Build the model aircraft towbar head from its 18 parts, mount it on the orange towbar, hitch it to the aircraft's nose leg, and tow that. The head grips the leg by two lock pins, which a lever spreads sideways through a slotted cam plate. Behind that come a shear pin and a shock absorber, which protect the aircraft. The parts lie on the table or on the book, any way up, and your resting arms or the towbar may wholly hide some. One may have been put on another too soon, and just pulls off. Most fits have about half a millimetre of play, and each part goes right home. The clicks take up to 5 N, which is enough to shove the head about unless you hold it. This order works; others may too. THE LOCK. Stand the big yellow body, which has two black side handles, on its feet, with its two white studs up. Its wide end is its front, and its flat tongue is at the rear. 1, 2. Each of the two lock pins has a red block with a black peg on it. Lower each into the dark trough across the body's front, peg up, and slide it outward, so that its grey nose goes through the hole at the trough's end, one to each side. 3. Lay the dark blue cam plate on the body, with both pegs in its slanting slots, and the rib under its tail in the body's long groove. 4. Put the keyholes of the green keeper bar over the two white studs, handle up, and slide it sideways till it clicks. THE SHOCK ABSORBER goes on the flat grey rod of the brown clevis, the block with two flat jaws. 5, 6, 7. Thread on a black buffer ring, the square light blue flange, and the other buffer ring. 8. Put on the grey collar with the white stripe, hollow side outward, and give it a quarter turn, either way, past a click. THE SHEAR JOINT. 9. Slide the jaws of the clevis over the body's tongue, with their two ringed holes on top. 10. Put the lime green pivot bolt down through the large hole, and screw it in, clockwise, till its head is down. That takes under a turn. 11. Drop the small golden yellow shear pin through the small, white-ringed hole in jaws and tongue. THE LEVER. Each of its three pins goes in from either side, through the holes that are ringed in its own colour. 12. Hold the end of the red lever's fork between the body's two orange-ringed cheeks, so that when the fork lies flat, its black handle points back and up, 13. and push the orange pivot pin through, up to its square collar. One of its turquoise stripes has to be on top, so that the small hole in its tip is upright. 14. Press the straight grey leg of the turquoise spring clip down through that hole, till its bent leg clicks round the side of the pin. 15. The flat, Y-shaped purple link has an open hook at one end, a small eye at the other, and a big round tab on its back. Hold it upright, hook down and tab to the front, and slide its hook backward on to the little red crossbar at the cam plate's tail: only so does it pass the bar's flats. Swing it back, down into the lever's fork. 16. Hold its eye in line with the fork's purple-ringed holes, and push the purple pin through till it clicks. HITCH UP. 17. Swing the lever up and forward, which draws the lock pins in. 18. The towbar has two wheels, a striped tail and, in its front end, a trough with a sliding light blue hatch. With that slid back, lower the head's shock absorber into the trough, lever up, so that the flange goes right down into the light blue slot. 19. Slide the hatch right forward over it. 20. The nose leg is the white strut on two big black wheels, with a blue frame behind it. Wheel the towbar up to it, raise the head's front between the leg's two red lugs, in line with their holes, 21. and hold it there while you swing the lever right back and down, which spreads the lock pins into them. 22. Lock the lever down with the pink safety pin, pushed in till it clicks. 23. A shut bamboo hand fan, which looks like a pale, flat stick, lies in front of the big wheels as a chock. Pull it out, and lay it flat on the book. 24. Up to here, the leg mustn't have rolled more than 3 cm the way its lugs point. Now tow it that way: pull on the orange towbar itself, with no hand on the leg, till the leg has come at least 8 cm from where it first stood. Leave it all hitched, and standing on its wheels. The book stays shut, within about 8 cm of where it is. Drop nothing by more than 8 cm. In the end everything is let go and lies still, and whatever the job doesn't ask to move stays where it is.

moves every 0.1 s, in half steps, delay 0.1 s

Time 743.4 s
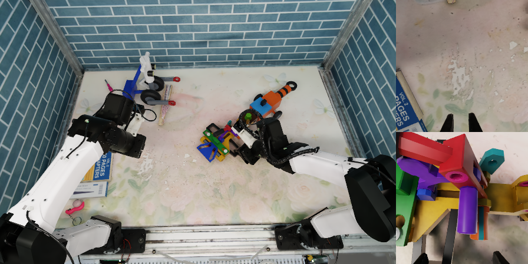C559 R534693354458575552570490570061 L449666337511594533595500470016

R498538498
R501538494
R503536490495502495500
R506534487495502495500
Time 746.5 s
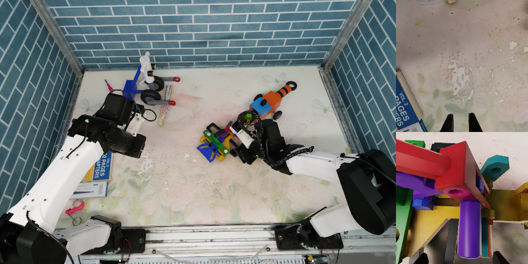C559 R532695356457572554572490569061 L449666337511594533595500470016

R510524485491498493500
R510524483491498493500
R510526483491498493500
R510524483491498493500
R510524483491498493500
R510524483491498493500
R510524483491498493500
R510524483491498493464
R510524483491498493464
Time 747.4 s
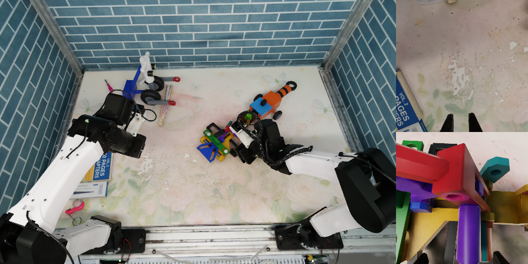C559 R532695356458572555572490569046 L449666337511594533595500470016

R512524484491498493480
R512522486493498491500
R512522486493498491500
R514522486493498491500
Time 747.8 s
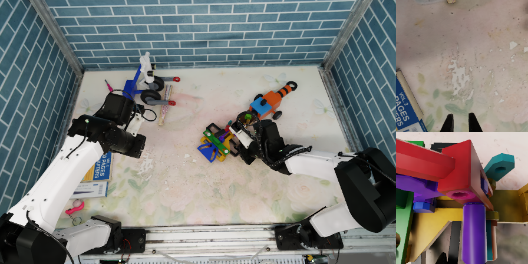C559 R531695356457572554572491569026 L449666337511594533595500470016

R514522486491498491500
R514522486493498491500
R514522486493498491500
R514522486491498491500
R514522486491498491500
R514522486491498491500
R514522486493498493500
R514520488493498493500
R514522486491498491500
R512522486491498491500
R512522486491498491536
R514522486493498491536
R512520486493498493521
R508520483491496493500
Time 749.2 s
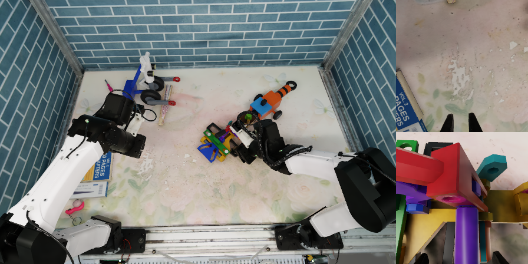C559 R532695357459572556573489568061 L449666337511594533595500470016

R509522481491496493500
R509522481491496493500
R511500481492496497500
R513478482496498499500
R517468476494498499500
R518460470494496497500
R520458471494496497500
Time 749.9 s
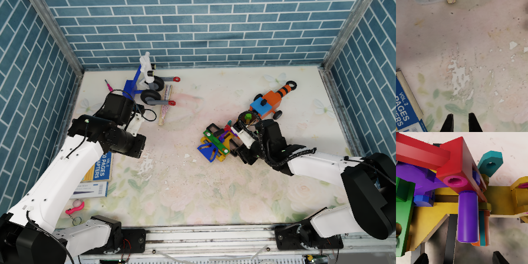C559 R534693352460575552572490569061 L449666337511594533595500470016

R520454474496496497500
R511454491
R499454506507498507500
R491454519511498510500
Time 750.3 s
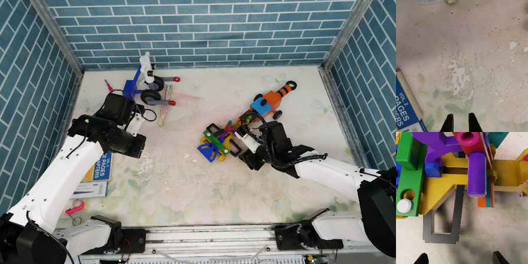C559 R538694347464581546571492570061 L449666337511594533595500470016

R488452527514498512500
R486448530516498512500
R483446532518498513500
R482448530516498512500
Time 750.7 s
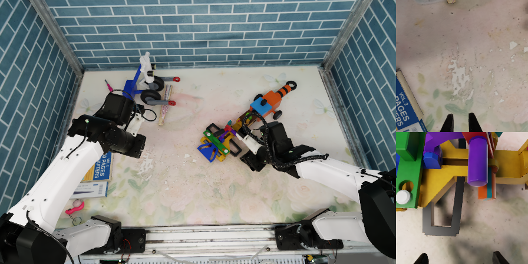C559 R538692347463580547571492570061 L449666337511594533595500470016

R484458526515498510500
R489472519509498507500
R495488509506500503500
R497496504
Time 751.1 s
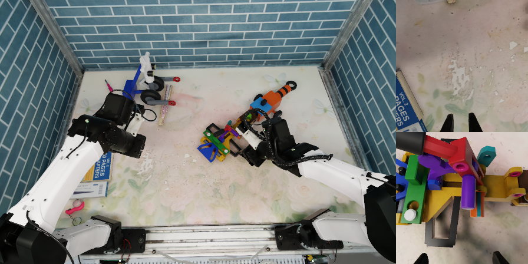C559 R537687350460576551571491570061 L449666337511594533595500470016

hold
hold
hold
hold
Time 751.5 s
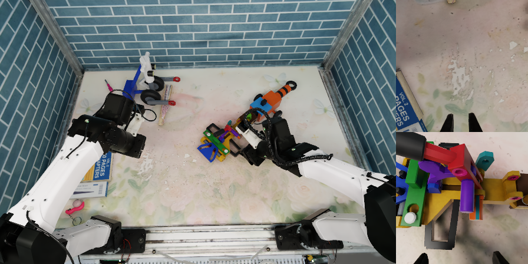C559 R536687350459576551571491570061 L449666337511594533595500470016

R491506491498504500500
R482512481498508500500
R475518474498512498500
R478526471496518497500
R492538483496518497500
R502544498496516497500
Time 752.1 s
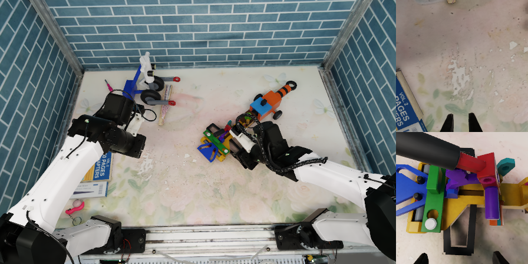C559 R530688346460575552572491569061 L449666337511594533595500470016

R510540503496512497500
R507542505495510495500
R506540503497506495500
R506542503497506495500
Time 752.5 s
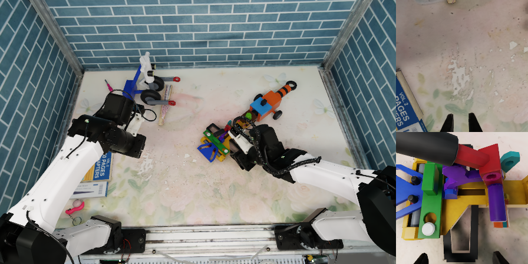C559 R530691348461575554574491566061 L449666337511594533595500470016

R506538499496504497500
R506536497496504497500
R506536497494504497500
R506540497495504495500
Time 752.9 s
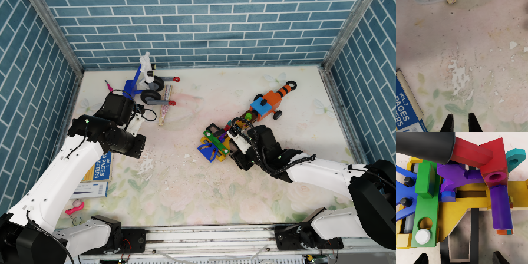C559 R529693350461574555574490566061 L449666337511594533595500470016

R506542497495504495500
R507536495495504495500
R509530493495504495500
R511526491495504495500
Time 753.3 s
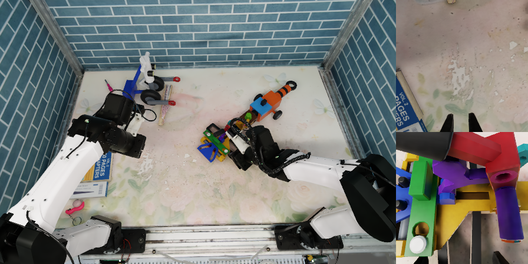C559 R529695350461574555574490566061 L449666337511594533595500470016

R512526490495504495500
R512526490495504495500
R512526490495504495500
R510524489495504495500
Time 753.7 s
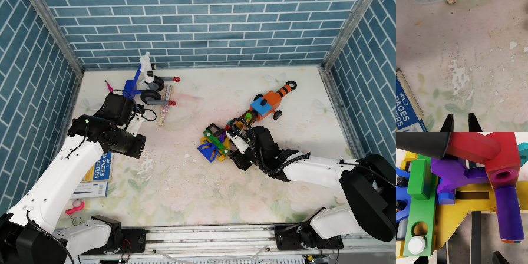C559 R530697350463575554575490565061 L449666337511594533595500470016

R507516493494502497500
R503506496
hold
R500502498498500500464
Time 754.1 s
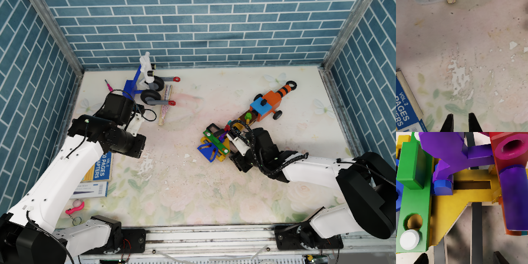C559 R530698349464576554576490565061 L449666337511594533595500470016

R500502498498500500464
R500502498500500500481
R500502498500500500488
R500502498500500500488
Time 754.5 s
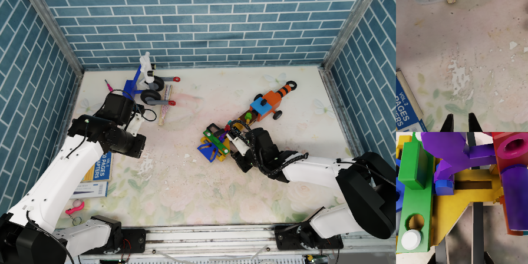C559 R530698349464576553576491565039 L449666337511594533595500470016

R502502498500500500488
R502502498
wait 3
R499494504498502502490
R499488508495506505490
R493488519497510506490
R484488528497516504490
R476488543497524506490
R476488557499532506490
R474488569499536506490
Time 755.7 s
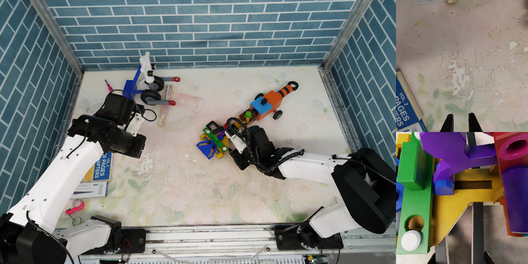C559 R528698353468577555580490559039 L449666337511594533595500470016

R478488574501540506490
R479486578501542508490
R481486576501540508490
R488486559501532508490
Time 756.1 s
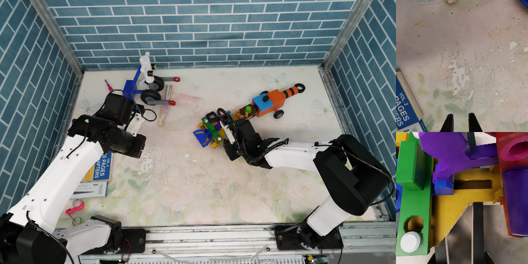C559 R524698363479578559588489546039 L449666337511594533595500470016

R492486555503530508490
R500500500500500500490
R500500500500500500490
R504500488502494500490
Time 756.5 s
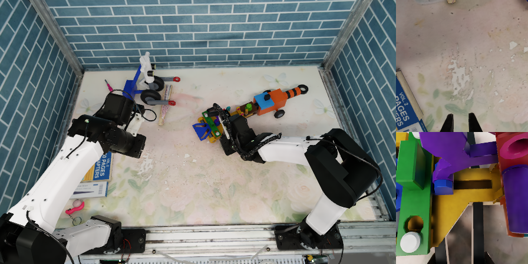C559 R524698365481577561590489542039 L449666337511594533595500470016

R505500491
R505500491
R503500490
R507494493496496501490
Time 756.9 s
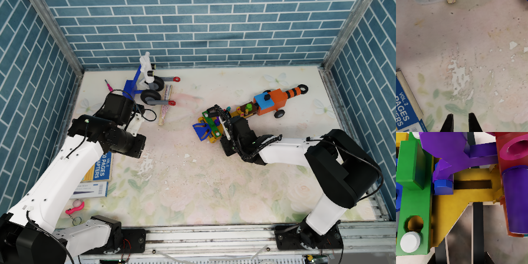C559 R524698365480576562590489542039 L449666337511594533595500470016

R509486493494498503490
R509482493493498505490
R505476493493498509490
R502472498494498511490
R500468502496500514490
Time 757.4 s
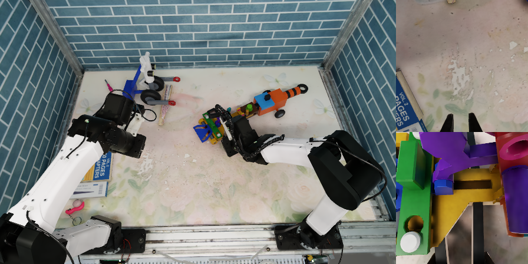C559 R525698363480578559589489545039 L449666337511594533595500470016

R497470504496502516490
R495470507498504516490
R492472511500506516490
R490472515500508516490
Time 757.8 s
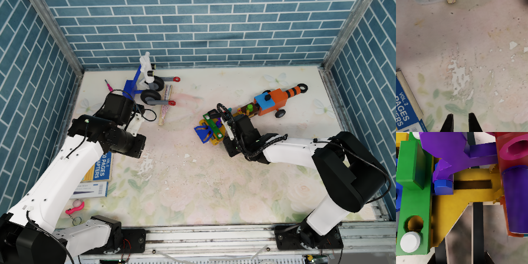C559 R526697363479579558588490546039 L449666337511594533595500470016

R487472522500512514490
R481472532500516514490
R478472543500524514490
R476474555502530514490
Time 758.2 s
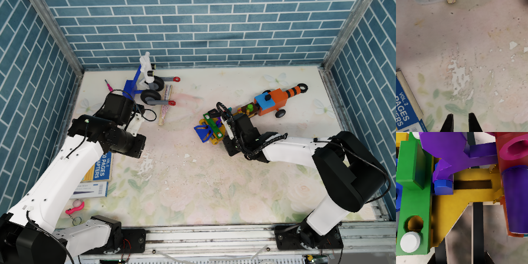C559 R525697365482580557590491542039 L449666337511594533595500470016

R477476563502534512490
R476476567504536513490
R476476569504538513490
R478476568504536513490
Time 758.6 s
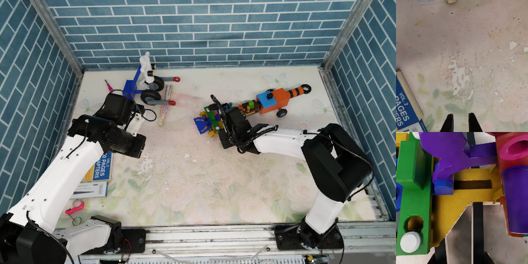C559 R523697371489581558595490531039 L449666337511594533595500470016

R482476554506530513490
R483476548506526513490
R484476544506524513490
R483478546506524513490
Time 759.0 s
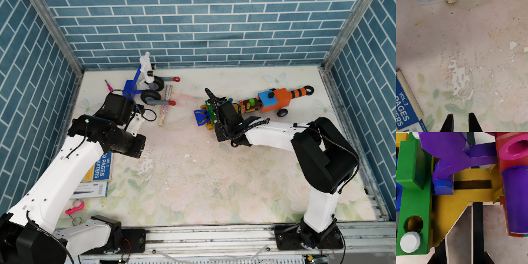C559 R521697377495581559597491521039 L449666337511594533595500470016

R486478540506522513490
R487478537507520511490
R487478537507520511490
R487478538507520511490
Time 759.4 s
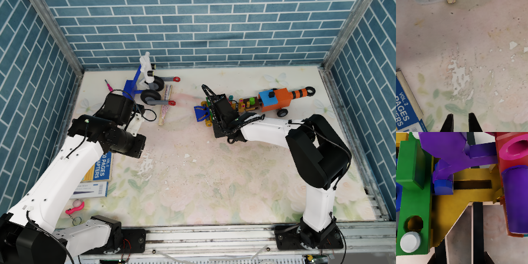C559 R521697380499581559598490515039 L449666337511594533595500470016

R487478535507518511490
R489478533507518511490
R490478531507516511490
R490478529507514511490
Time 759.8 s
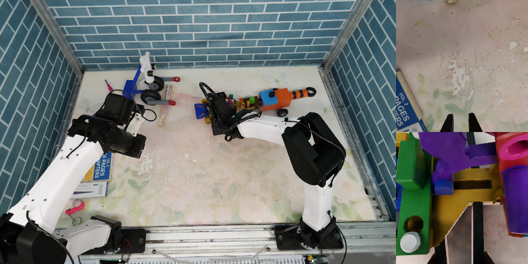C559 R520697381501581559599490512039 L449666337511594533595500470016

R490478527507512511490
R491478523509512511490
R491478523509512511490
R491478523509512511490
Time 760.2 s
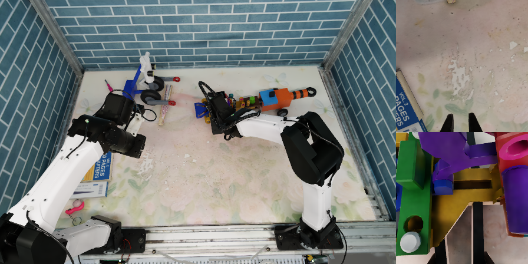C559 R520697381501581558599490512039 L449666337511594533595500470016

R490478525509512511490
R493480521507510511490
R494482517507506509490
R496484514505504507490
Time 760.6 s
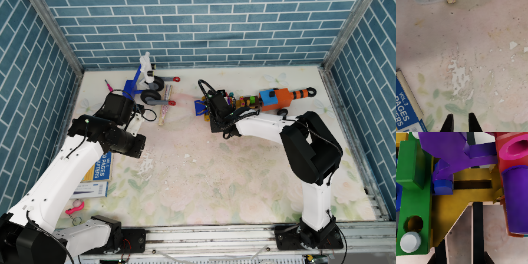C559 R519696383501580559599493508039 L449666337511594533595500470016

R498488512505502505490
R499488510
R499490510
R499490508
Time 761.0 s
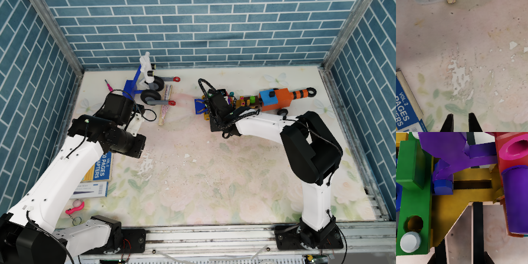C559 R519695383501580560600494507039 L449666337511594533595500470016

R499490508
R499492506
R497492506
R497494504
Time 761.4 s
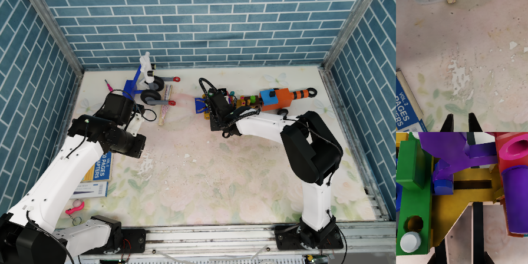C559 R519695384500580560600495506039 L449666337511594533595500470016

R498494502
R498494502
R498494502
R498494502
R498494502
R498494502
R498496502
R498496500
R502482500499500506490
R506468501496500514490
R495470507496504514490
R484476512499506510490
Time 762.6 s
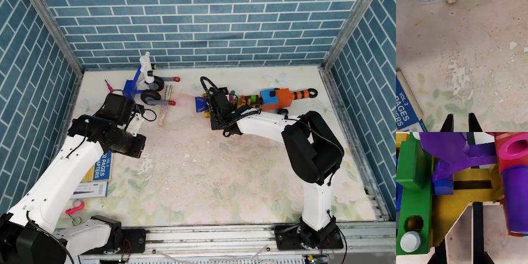C559 R520694385498580560600498505039 L449666337511594533595500470016

R465486521499512504490
R453496530500516500490
R445508535499518494490
R442518526499518490490
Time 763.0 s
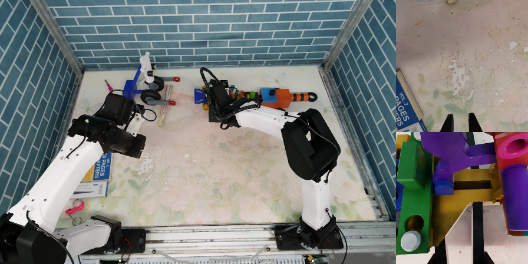C559 R515691392499579561600503498039 L449666337511594533595500470016

R439522518498516488490
R440520514498514488490
R459516506498510488490
R467516501497508490490
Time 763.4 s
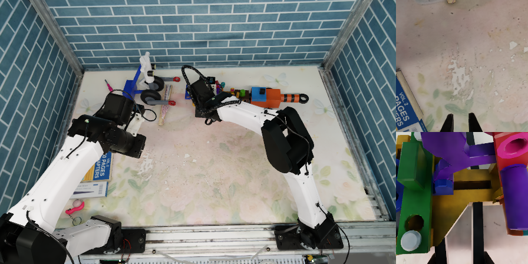C559 R505692396505579561600500492039 L449666337511594533595500470016

R474516498498506488490
R480518499498508488490
R482518496498506488490
R485516492498504488490
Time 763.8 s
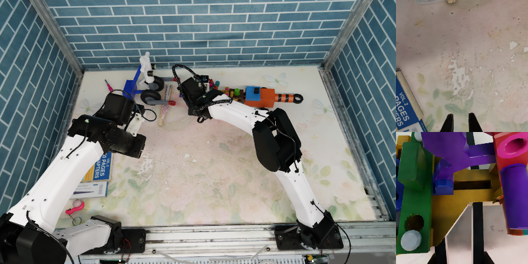C559 R500693398507579561600499490039 L449666337511594533595500470016

R491518491498502488490
R497524490498502486490
R502530488499502482490
R502534488499502480490
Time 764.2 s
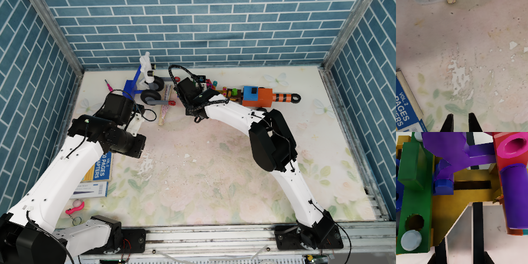C559 R499693398507579561599498490039 L449666337511594533595500470016

R504532486497502481490
R504530486497502481490
R504532486497502481490
R504532486497502481490
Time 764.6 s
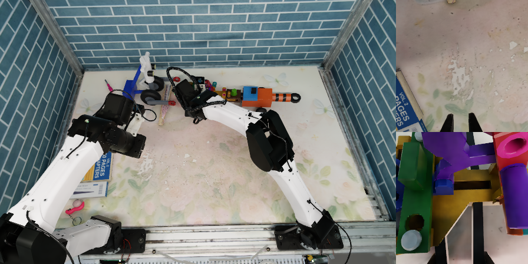C559 R499695398510578561599495490039 L449666337511594533595500470016

R504530484497502481490
R504526484496500485490
R504524482496500485490
R504524482496500485490
